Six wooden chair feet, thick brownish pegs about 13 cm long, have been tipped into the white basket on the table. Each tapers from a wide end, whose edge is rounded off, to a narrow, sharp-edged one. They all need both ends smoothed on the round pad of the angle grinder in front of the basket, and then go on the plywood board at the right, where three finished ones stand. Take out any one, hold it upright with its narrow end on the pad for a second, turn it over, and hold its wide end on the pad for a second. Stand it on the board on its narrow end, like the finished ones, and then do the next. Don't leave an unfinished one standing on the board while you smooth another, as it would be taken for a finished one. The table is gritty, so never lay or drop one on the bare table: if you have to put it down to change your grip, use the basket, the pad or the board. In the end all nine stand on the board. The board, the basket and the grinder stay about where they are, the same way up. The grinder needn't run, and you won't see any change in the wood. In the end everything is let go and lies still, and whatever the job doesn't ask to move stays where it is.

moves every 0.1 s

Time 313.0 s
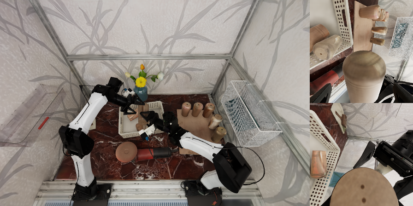C550 R481655359415514551483401500061 L480651371578563499563422504095

R500502500 L510504503504498500500
L507502504505497500500
L507502503504497501500
L507499502505498501500
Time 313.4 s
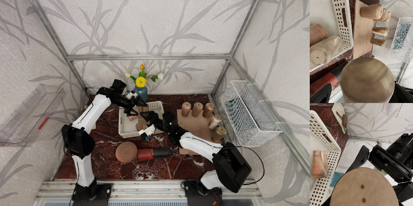C550 R481656359416515551483402500061 L484655371578563499563422506095

L506495502506498501500
L502496502505498501500
L502498501504498501500
L502499501504498501500
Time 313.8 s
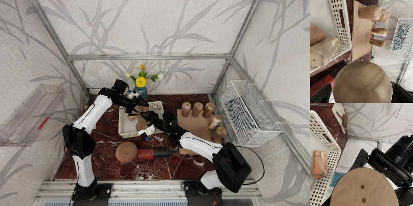C550 R481656359416515551483402500061 L486655372578562500562422505095

L503500500504498501500
L502498500504498501500
L500495500505498501500
L498493500505498501500
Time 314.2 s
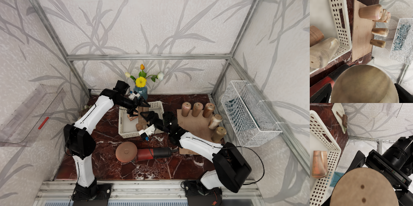C550 R481656359416515551483402500061 L487657372578562500562422505095

L497493500505499501500
L497493499504499501500
L497492499505499501500
L497492499504499501500
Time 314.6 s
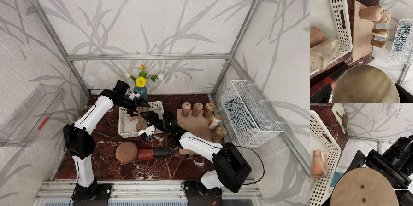C550 R481656359416515551483402500061 L487656372578563501563422505095

L498493499504499501500
L499496500
hold
L500503500
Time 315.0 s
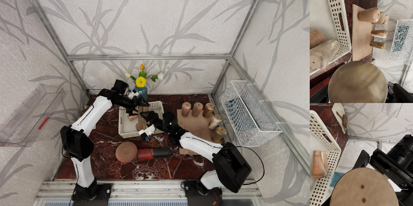C550 R481656359416515551483402500061 L486654372578563504563422502095

L500503500
L500503500
L500503500
L500502500
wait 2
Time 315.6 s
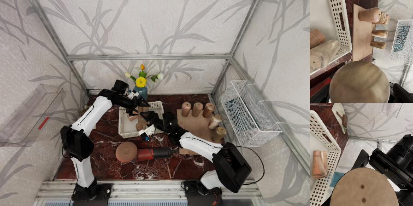C550 R481656359416515551483402500061 L486655372577563504563423503095

L500501501499500500460
L500501501499500500460
L500501500499500500460
L502500500499501499460
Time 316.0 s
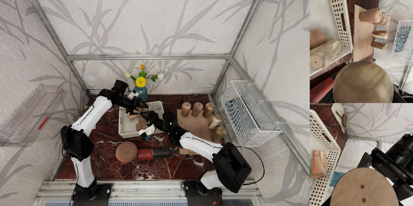C550 R481656359416515552483401500061 L486655372577564505564423503068

L502500500499501499460
L501499500499501499460
L501499500
L501500500
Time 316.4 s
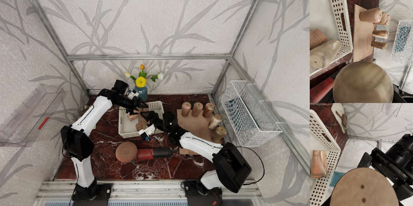C550 R481656359416515552483401500061 L486655372577564504564423503068

L501499500
L501499500
hold
hold
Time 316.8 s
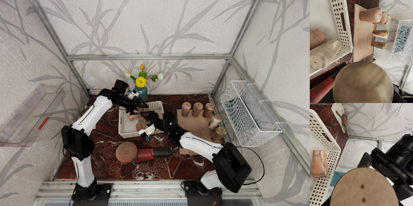C550 R481656359416515552483401500061 L486655372577564504564423503068

hold
hold
R500501499501499500535
R500500499501500500535
R500501499501500500529
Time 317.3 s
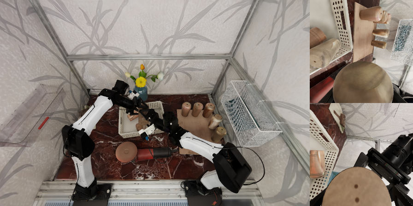C550 R481654359415512552484401498093 L486656372577564502564423504068

R501506499 L500497500
R514508493496501498500 L500496501
R527507485495502498500 L500496501
R531508480494502498500 L500496501
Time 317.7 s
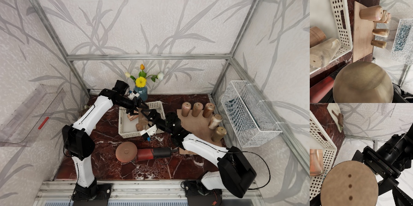C550 R485651356416510553486401496094 L487656371577563502563423504068

R527511484487500498500 L500496501
R518516489478497499500 L499497502
R514522492470496499500 L499498502
R512520492467495500500 L499498501
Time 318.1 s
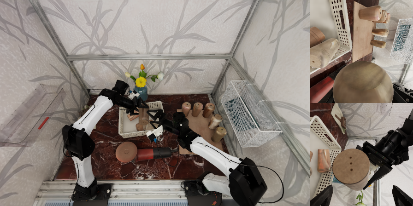C550 R492650353415516550487401509094 L487656372578563502563422504068

R511514492466495501500 L499498501
R512511491466495502500 L499498500
R511511494464496502500 L498496500510499499490
R510512496463496502500 L498493500518499498490
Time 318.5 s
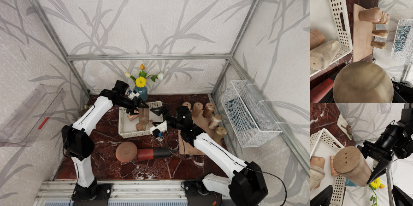C550 R496648353412523542490406532094 L486657372577563505563422502068

R507512500463496501500 L498490499525498497490
R504516503462496501500 L501481503530498496490
R502520504460496501500 L503478507534498495490
R501520503460496501500 L504478509535498494490
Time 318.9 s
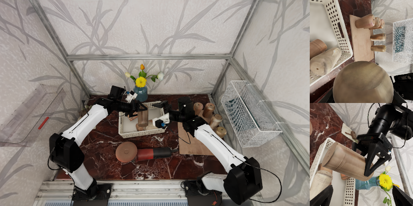C550 R497645356410530533492417555094 L485655369579558520561422486068

R500517503461495501500 L503480511535497494490
R499515503461495502500 L503480512535497494490
R499515503461495502500 L503476512536496494490
R499516502460495502500 L503473512537496493490
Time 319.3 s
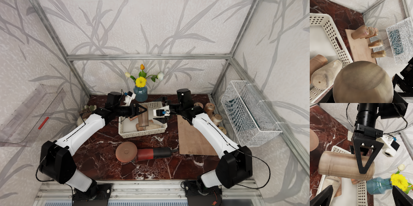C550 R497643360408534521492434574094 L485654369580548536558425468068

R500515502460495502500 L503469511538495493490
R500514501460496502500 L502467511539495492490
R501512501460496502500 L501465510539494492490
R501511501459496503500 L500463509539494492490
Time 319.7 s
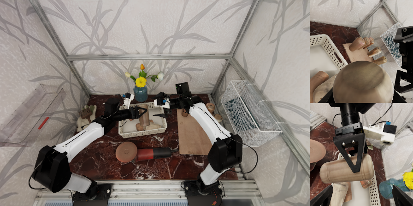C550 R497641365407535508491455589094 L485652370581532549556434450068

R502511502459496503500 L499460508539493492490
R503511501458497503500 L499457507540493491490
R506511499458497504500 L498456504541492491490
R509509496458498504500 L497455502541492491490
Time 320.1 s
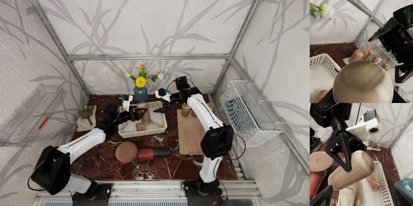C550 R498639369405532498491479597094 L486648370581513558554447435068

R508510493466499503500 L496459501532493493490
R501512489471498502500 L495462501527493494490
R495513487476496501500 L495468501522493495490
R491513490478496501500 L495475500520493496490
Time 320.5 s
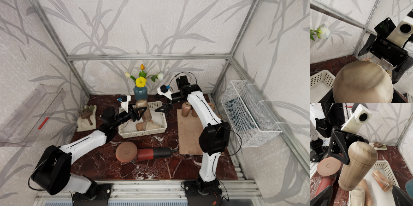C550 R499639369405529492490495599094 L486641369580497560554459427068

R490514492479496501500 L496478499518494497490
R489515490480495501500 L495479499517494497490
R488514491480495501500 L495480500516494497490
R491512492482496501500 L495483500514494497490
